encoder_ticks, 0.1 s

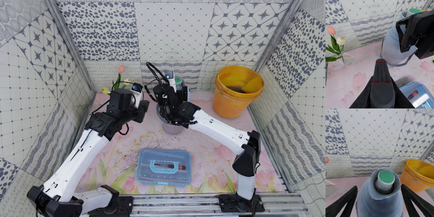R joints 53 111 112 -22 63 10, 419 12 373, 97 -18 -18, -15 -98 14, 86. L joints -27 68 78 -43 -3 0, 328 155 331, 75 -34 -57, -42 -91 0, 26. Camera -133 69 885, 63 -1 -77, -1 -100 0
2653,3309,3321,1803,2769,2164,86,1736,2819,2932,1562,2018,2051,26

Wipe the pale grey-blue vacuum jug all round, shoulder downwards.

2645,3372,3466,1729,2847,2258,87,1736,2819,2932,1562,2018,2051,12
